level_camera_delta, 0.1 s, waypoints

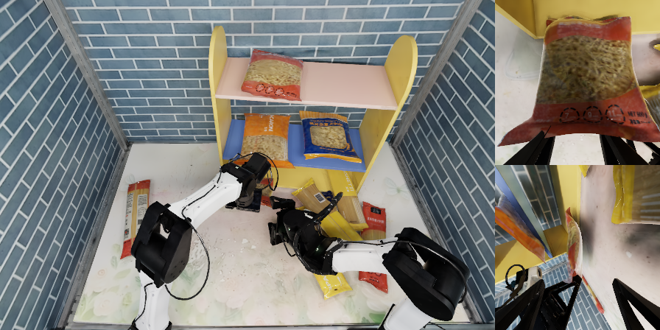R 74 780 459, -41 41 81, -4 88 -47, 91. L -15 784 490, 0 95 31, 99 4 -14, 56. Camera 882, 0 77 64, 100 1 0

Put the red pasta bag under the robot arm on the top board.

R494501502501502500501 L503494518508499495499
